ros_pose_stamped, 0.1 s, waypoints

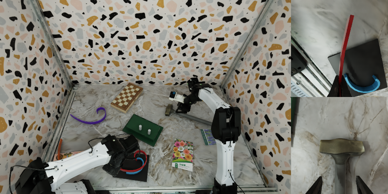R 483 -176 71, 15 41 -90, 94 -34 0, 56. L 123 182 86, 8 11 -99, 88 -47 2, 3. Camera -125 75 882, 65 -4 -76, -1 -100 4
right_pose: {position: {x: 0.4831, y: -0.1763, z: 0.0714}, orientation: {x: -0.798, y: -0.560, z: -0.185, w: 0.128}}
right_gripper: {position: 0.0558}
left_pose: {position: {x: 0.1226, y: 0.1822, z: 0.0865}, orientation: {x: -0.856, y: -0.512, z: -0.064, w: 0.027}}
left_gripper: {position: 0.0034}

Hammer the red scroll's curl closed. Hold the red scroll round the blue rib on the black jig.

right_pose: {position: {x: 0.4830, y: -0.1761, z: 0.0714}, orientation: {x: -0.798, y: -0.561, z: -0.182, w: 0.127}}
right_gripper: {position: 0.0561}
left_pose: {position: {x: 0.1222, y: 0.1853, z: 0.0579}, orientation: {x: -0.856, y: -0.511, z: -0.062, w: 0.037}}
left_gripper: {position: 0.0000}
